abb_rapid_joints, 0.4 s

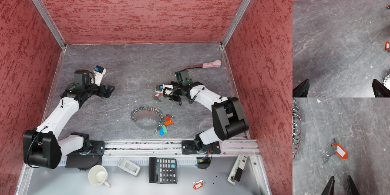R joints 20 84 44 -19 -22 -61, 293 -133 78, 32 50 -81, 95 -12 30, 18. L joints -10 64 40 -20 18 6, 306 197 156, 62 -43 -66, -47 -87 13, 92. Camera -189 -20 968, 46 0 -89, -1 -100 -1
T_ROB_R: MoveAbsJ [20.4,83.9,43.8,-19.3,-21.7,-61.2], vmax, fine, tool0;
T_ROB_R: g_MoveTo 18.1;
T_ROB_L: MoveAbsJ [-9.9,63.8,40.0,-20.0,18.4,6.4], vmax, fine, tool0;
T_ROB_L: g_MoveTo 92.2;

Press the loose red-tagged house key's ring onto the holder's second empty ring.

T_ROB_R: MoveAbsJ [21.7,85.4,46.4,-22.5,-22.5,-62.9], vmax, fine, tool0;
T_ROB_R: g_MoveTo 17.6;
